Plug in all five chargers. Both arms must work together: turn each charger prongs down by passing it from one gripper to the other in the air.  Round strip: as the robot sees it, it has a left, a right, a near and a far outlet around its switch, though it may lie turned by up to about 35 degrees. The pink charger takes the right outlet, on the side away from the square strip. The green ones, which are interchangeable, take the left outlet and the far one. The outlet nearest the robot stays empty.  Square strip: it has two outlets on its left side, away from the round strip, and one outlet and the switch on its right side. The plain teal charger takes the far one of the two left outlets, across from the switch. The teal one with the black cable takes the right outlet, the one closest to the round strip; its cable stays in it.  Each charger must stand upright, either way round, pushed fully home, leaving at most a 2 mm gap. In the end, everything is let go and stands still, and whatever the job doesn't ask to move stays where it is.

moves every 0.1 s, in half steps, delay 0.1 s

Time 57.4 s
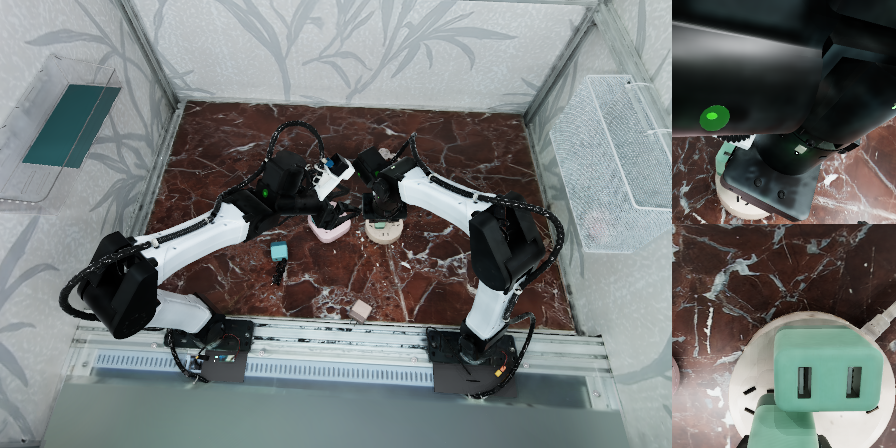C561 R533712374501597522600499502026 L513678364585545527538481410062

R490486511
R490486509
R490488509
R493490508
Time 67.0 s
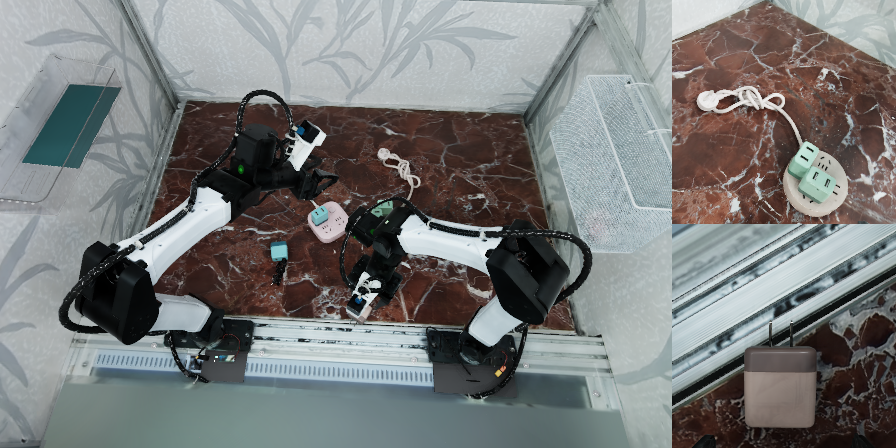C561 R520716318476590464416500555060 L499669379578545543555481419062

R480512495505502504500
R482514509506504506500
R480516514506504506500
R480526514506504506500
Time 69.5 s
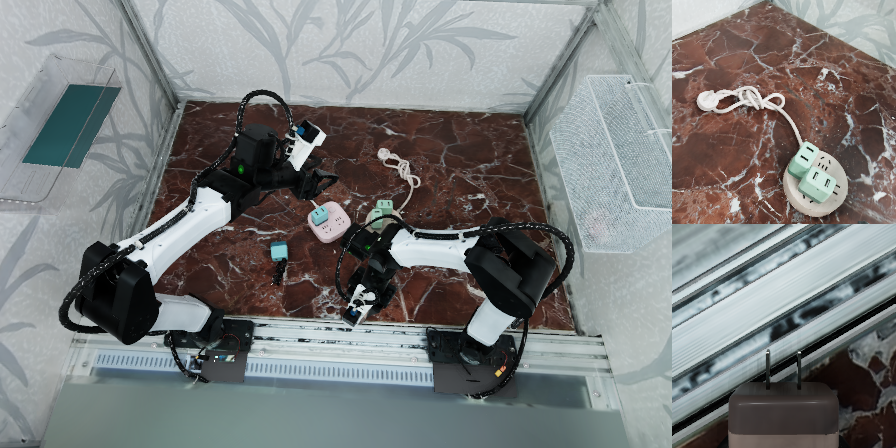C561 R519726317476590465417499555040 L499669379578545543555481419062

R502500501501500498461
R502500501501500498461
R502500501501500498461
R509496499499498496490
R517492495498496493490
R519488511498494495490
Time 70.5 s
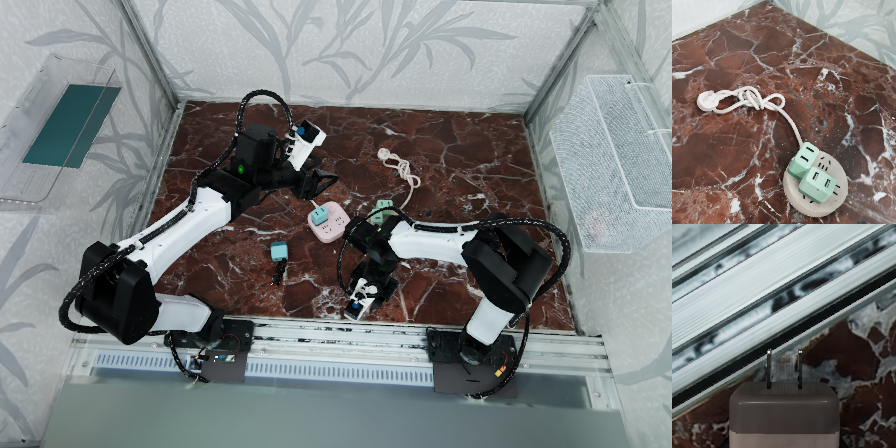C561 R521725323478591464417501555040 L499669379578545543555481419062

R497502545502500505490
R501504522
R503506510499498502490
R502504507
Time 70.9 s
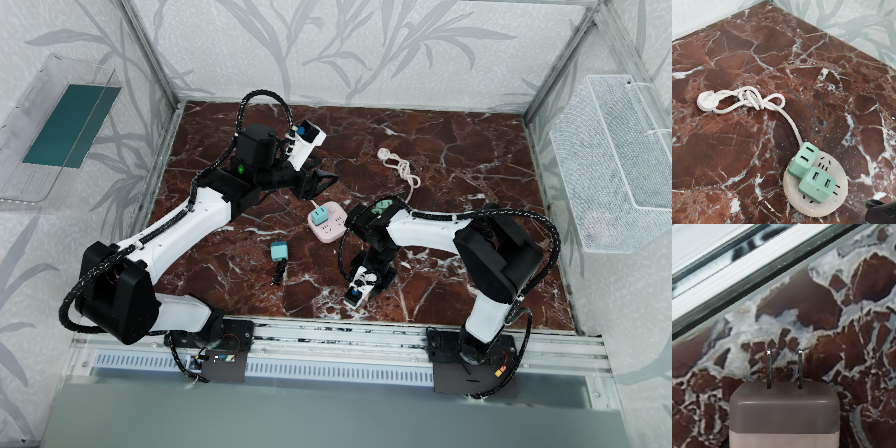C561 R521726327477591465417500556040 L499669379578545543555481419062

R502502507
R502504507
R502504507
R502504507
R502502507
R502502507
R502502507
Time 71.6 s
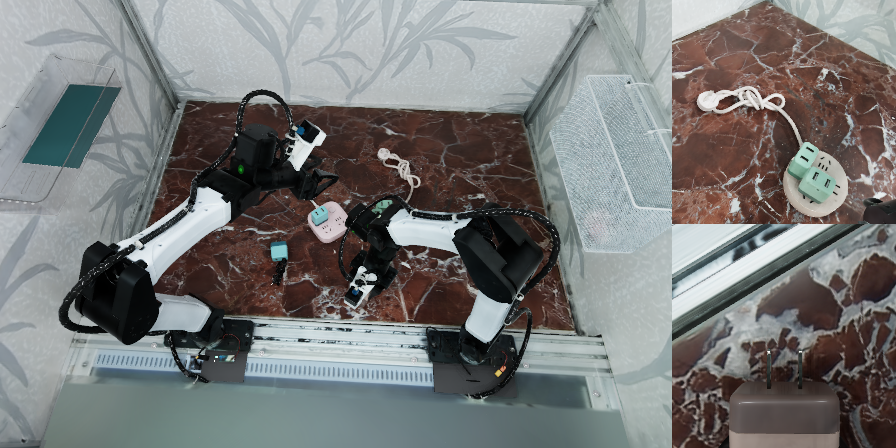C561 R521726327476590464417500556040 L499669379578545543555481419062

R502502507
R502502505
R501502504
R501502504
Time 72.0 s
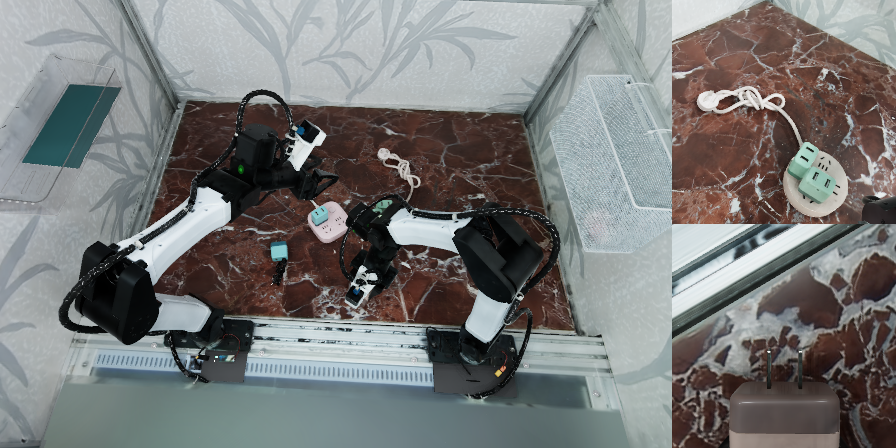C561 R521726327476590464417500555040 L499669379578545543555481419062

R501502504
R501502504503500499522
R501502504503500499522
R501502504503500499520
R497494497
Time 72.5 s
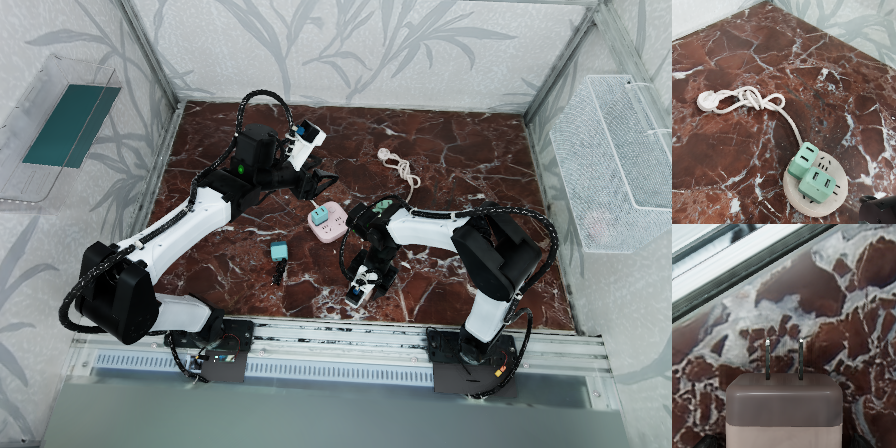C561 R521727329477591466417500555060 L499669379578545543555481419062

R494492494
R496492494
R496492494
R505488487494498498500
R516484480489496494500
R524460487487498493500
R529440495487502493500
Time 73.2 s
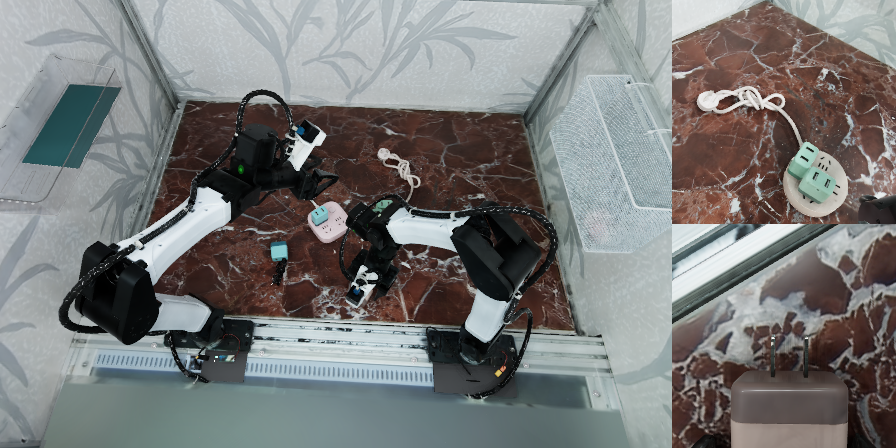C561 R522727328479591465416502555061 L499669379578545543555481419062

R526426505487516493500
R521422505485528495500
R522434499478546490500
R522444491469564485500
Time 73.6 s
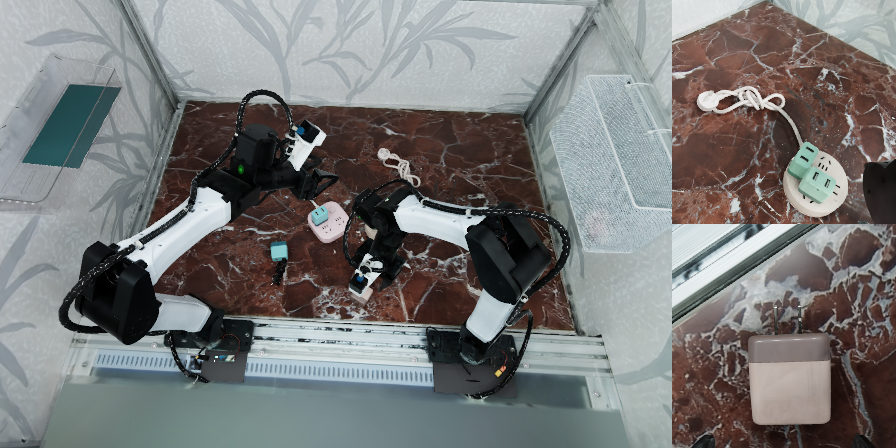C561 R525718332478591464421504561061 L499669379578545543555481419062

R526446486462582480500 L496522486485494505513
R528442487457594478500 L492544474469488510513
R527438488454600480500 L493570442450482521507
R527438488450600478500 L496588416438478527500
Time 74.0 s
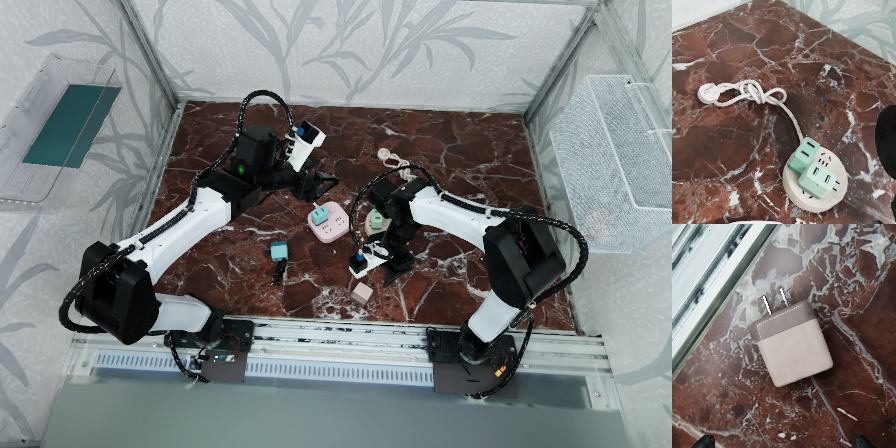C561 R529711334471588463450519584061 L499672378577548542558478421075

R528440487448600480500 L503600384432476537500
R526440486445600481500 L501604371433470546500
R525436490445598483500 L501604365442466556500
R523436489445598483500 L499602370453462560500
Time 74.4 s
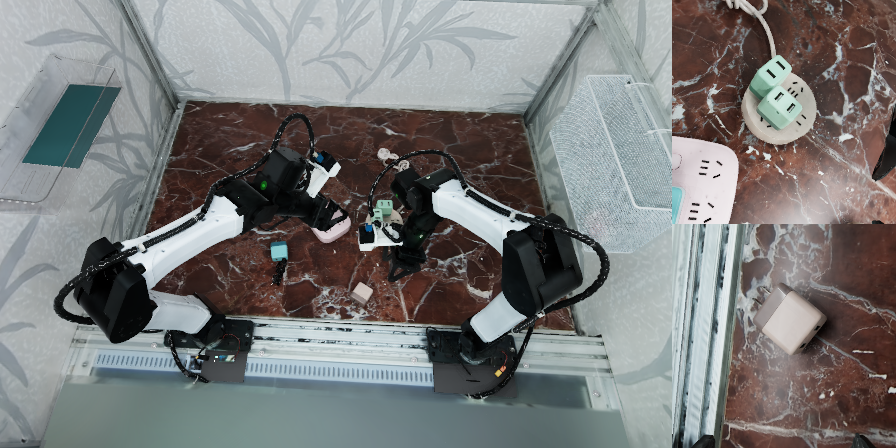C561 R535704335461584463498539592061 L504686360565571528566466433075

R522436491442596484500 L502600380471462564500
R520434492441596486500 L504592387486462565500
R521434495442594490500 L509580395501466558500
R520434497444592491500 L510570404511472553500
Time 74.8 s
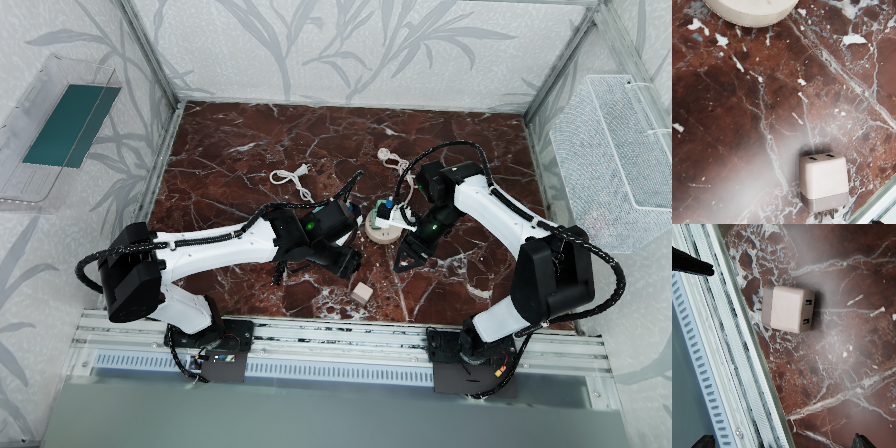C561 R541696336450579466547558566061 L511704334535592517580480443075

R518442498449580495500 L509552427518478540500
R512446502456570497500 L508538446519484530500
R507460505471548503500 L501516473515488518500
R501470509486532504500 L500502489509494510500
